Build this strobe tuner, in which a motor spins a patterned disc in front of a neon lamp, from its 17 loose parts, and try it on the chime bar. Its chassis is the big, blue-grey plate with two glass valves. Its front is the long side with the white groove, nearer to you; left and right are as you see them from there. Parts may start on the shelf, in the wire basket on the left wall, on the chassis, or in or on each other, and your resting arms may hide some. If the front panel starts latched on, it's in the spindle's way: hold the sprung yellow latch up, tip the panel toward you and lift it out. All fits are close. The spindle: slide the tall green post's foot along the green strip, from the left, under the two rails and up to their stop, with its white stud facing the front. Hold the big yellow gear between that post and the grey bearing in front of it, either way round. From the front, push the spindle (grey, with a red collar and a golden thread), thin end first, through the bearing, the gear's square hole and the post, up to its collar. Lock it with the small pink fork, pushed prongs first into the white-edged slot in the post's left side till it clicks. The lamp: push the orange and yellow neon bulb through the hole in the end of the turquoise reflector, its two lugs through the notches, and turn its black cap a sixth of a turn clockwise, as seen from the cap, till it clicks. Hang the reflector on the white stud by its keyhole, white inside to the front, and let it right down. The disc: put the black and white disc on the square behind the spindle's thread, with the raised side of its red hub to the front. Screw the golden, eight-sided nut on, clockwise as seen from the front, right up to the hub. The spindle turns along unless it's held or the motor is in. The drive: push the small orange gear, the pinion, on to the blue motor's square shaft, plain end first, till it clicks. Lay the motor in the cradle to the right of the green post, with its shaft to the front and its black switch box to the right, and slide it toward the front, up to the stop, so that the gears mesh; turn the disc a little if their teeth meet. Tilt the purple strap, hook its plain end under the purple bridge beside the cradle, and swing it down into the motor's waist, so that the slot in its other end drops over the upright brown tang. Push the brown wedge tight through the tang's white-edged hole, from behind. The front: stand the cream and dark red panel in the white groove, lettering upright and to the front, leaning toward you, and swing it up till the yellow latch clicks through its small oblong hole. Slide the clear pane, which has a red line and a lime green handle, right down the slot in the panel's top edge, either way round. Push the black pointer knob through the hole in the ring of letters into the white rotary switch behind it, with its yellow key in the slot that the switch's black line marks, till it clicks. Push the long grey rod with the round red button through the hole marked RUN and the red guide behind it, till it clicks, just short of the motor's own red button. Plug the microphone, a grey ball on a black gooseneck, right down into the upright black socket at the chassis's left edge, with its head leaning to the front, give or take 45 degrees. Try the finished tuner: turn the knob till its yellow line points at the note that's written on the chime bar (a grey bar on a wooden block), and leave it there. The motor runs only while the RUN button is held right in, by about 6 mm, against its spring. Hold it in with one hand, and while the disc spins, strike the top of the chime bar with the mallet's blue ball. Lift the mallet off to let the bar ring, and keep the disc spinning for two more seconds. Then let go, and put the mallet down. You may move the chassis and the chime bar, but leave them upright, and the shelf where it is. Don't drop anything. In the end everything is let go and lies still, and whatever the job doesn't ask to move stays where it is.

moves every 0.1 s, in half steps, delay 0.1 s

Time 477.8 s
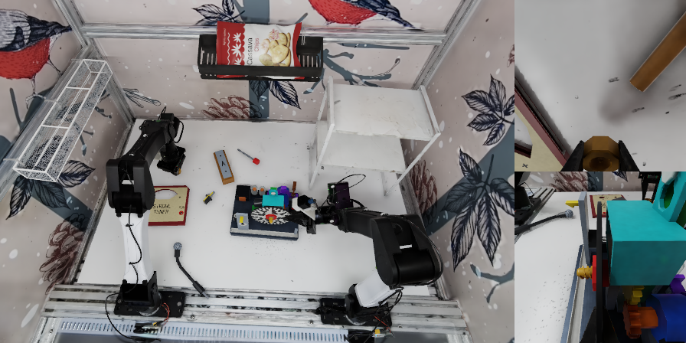C558 R523714340406533509509500600003 L424729394497600502531499595027

R500498504 L502504500
R500498504 L502504500
R500498504
R500498504
R500498504
R500498504 L502504500
R500498504
R500498504
R500498504 L529496510508506504490
R500498504 L555490519516512507490
R500498504 L565488524521512509490
R500498504 L570478526527512511490
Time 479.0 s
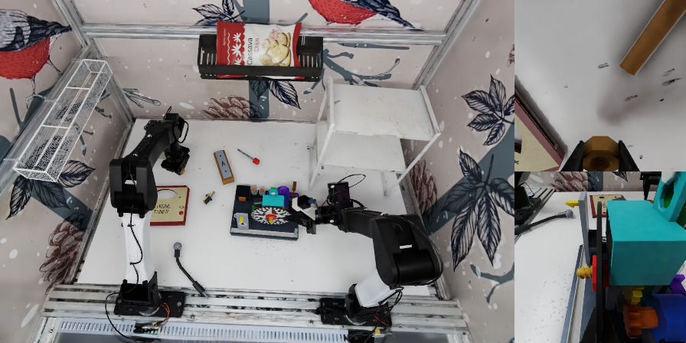C558 R523714340406533509509500600003 L430729395497600505535497593027

R500498504 L564472531533510510490
R500498504 L560470533535508510490
R500498504 L562464535537508510490
R500498504 L564460537538506508490
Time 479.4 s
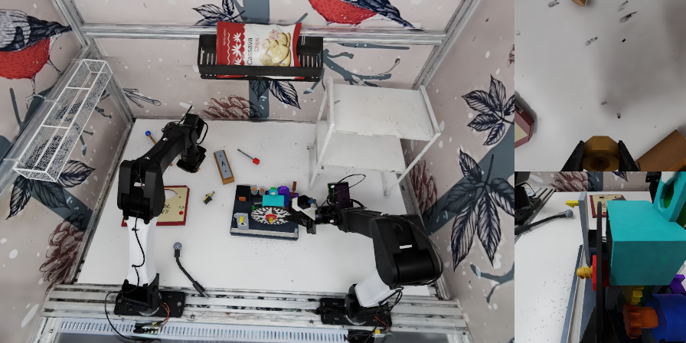C558 R523714340406533509509500600003 L445725397494598519545486588027

R500498504 L568458532540506508490
R500498504 L542466528530502506490
R500498504 L542462528532502504490
R500498504 L546458528534502502490
